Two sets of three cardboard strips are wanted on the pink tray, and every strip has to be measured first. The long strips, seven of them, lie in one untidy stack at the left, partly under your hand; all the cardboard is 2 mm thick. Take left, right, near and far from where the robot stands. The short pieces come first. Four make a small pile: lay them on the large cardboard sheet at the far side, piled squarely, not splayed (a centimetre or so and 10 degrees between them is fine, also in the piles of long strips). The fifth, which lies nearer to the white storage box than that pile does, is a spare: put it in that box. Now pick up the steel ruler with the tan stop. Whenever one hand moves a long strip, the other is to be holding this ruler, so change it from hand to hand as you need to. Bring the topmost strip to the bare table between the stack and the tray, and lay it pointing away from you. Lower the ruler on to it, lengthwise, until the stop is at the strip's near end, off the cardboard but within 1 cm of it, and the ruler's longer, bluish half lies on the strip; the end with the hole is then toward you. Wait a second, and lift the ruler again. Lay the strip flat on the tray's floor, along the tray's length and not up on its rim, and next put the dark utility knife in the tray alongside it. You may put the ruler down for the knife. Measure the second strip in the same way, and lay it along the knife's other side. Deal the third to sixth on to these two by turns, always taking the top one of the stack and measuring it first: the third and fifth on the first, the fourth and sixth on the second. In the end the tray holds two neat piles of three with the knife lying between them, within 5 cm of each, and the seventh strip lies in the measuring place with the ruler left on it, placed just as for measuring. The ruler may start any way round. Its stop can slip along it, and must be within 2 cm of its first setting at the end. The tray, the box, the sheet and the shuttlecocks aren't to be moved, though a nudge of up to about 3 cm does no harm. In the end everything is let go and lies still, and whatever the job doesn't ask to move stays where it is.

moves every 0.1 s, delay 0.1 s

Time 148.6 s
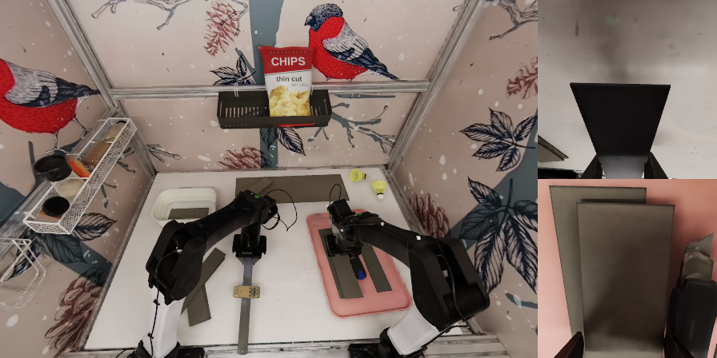C547 R561700346503598519599494511056 L484690331491596475600509499027

R486499510505497507490 L511503496499496500490
R487501508505497507490 L505501496499497500490
R487500507504497507490 L504500496
R487498505503497506490 L503500496
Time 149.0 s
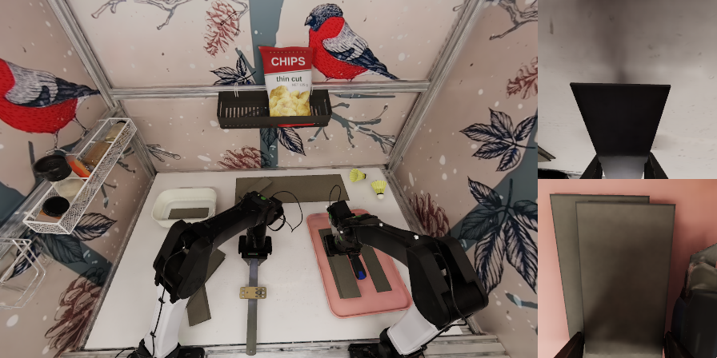C547 R560701347503598521599495511056 L486691330491596474600509501027

R488497505503497506490 L503500496
R488497504502497506490 L503500496
R488497504502497506490 L503500496
R488497504502497506490 L502500497
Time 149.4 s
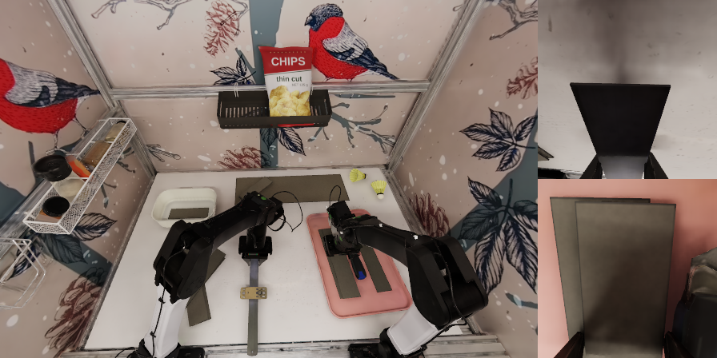C547 R560701348502597522599495511056 L487690330491596474600509502027

R489496503502497505490
R491496503502498504490
R494496503502499503490
R497496503
